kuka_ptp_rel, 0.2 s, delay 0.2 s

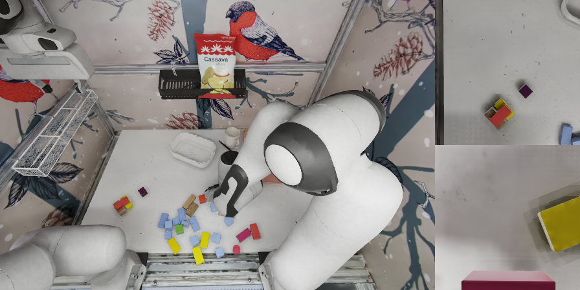R joints 33 7 1 -165 -4 173 60, 280 -103 66, 1 0 -100, 39 -92 0, 28. L joints 2 -34 4 -116 2 80 52, 339 353 578, -3 0 -100, -1 -100 0, 78. Camera -120 -58 881, 65 0 -76, -1 -100 0

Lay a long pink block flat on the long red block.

R: PTP_REL {A1 0.10, A2 -0.19, A3 0.50, A4 0.33, A5 0.04, A6 -0.56, A7 0.56}
R: GRIP(22.2)
L: GRIP(78.0)
